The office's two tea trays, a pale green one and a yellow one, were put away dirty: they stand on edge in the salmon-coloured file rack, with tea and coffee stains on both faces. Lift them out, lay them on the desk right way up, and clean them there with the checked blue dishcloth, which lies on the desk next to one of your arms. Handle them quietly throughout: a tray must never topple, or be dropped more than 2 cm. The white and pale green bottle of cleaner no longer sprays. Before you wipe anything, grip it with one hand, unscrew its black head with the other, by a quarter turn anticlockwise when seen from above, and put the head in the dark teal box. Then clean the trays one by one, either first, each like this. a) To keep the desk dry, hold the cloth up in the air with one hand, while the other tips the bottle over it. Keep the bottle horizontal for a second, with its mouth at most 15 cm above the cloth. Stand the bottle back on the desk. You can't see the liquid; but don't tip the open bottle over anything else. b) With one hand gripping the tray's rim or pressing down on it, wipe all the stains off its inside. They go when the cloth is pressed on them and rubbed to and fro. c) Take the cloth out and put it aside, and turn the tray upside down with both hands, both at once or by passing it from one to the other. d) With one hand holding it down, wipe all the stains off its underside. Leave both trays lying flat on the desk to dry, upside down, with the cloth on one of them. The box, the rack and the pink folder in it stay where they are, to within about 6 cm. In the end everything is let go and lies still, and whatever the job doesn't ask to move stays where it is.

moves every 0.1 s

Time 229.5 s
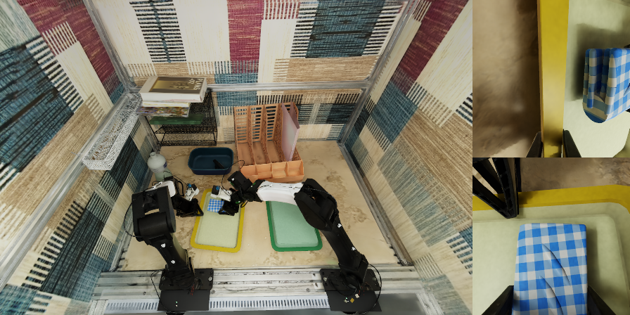C548 R476715367430572501513511598059 L453717356550586504586450490015

R511520516496497496490
R509517511496497496490
R507509500495497495490
R505501494495498495490
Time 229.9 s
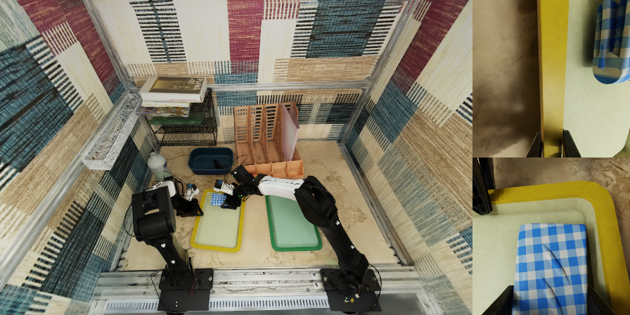C548 R478715373431572502515512598059 L453717356550586504586450490015

R505486487496499496490
R506471485497500497490
R521460490502506500490
R534452494506511502490
